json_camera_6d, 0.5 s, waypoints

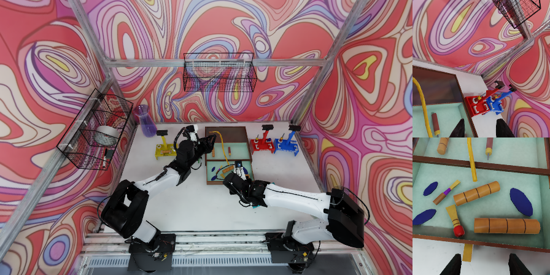R 150 212 837, -3 -8 100, 99 -11 3, 45. L 27 -1 813, 61 -57 55, 57 -16 -80, 27. Camera 885, -1 -64 -77
{"right": {"position": [0.150, 0.212, 0.837], "rotation": [-0.104, -0.991, -0.081, 0.994, -0.106, 0.025], "gripper": 0.045}, "left": {"position": [0.027, -0.001, 0.813], "rotation": [-0.547, -0.805, -0.230, 0.572, -0.159, -0.805], "gripper": 0.027}}

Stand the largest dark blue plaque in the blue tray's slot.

{"right": {"position": [0.172, 0.182, 0.855], "rotation": [-0.358, -0.889, 0.286, 0.934, -0.334, 0.129], "gripper": 0.045}, "left": {"position": [0.027, 0.000, 0.814], "rotation": [-0.552, -0.800, -0.233, 0.572, -0.161, -0.804], "gripper": 0.027}}
